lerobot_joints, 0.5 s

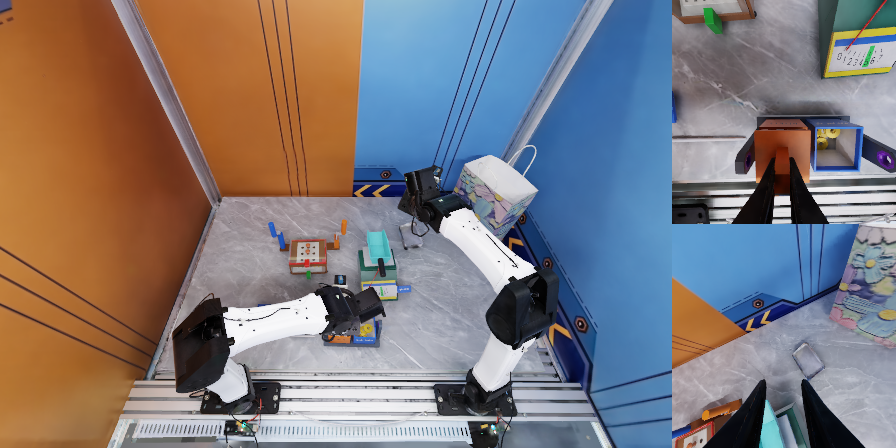R joints 22 104 98 -39 23 39, 483 -180 262, 76 -12 -64, -34 -91 -23, 35. L joints -66 90 65 -55 -17 -62, 171 48 109, 34 -1 -94, -3 -100 0, 12. Camera -124 54 879, 64 1 -76, 1 -100 0
{"right_j1.pos": 22.5, "right_j2.pos": 103.9, "right_j3.pos": 97.9, "right_j4.pos": -38.8, "right_j5.pos": 23.3, "right_j6.pos": 38.8, "right_grip.pos": 39, "left_j1.pos": -65.7, "left_j2.pos": 89.7, "left_j3.pos": 64.8, "left_j4.pos": -55.5, "left_j5.pos": -17.1, "left_j6.pos": -62.3, "left_grip.pos": 13}

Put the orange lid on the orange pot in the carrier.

{"right_j1.pos": 22.5, "right_j2.pos": 103.9, "right_j3.pos": 97.9, "right_j4.pos": -38.8, "right_j5.pos": 23.3, "right_j6.pos": 38.8, "right_grip.pos": 39, "left_j1.pos": -65.6, "left_j2.pos": 90.2, "left_j3.pos": 64.2, "left_j4.pos": -54.7, "left_j5.pos": -17.1, "left_j6.pos": -62.3, "left_grip.pos": 0}
